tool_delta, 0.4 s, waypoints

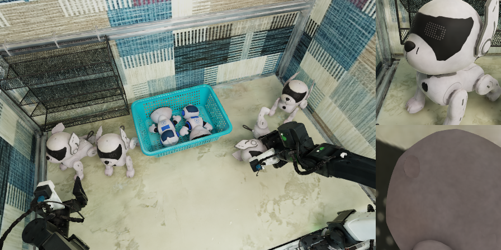R 289 743 419, -27 76 59, -47 -64 61, 70. L -390 705 260, -25 10 96, 97 -2 25, 91. Camera 823, 0 82 57, 100 -1 0

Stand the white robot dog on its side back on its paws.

R500503499499500501460 L500500500500500500501
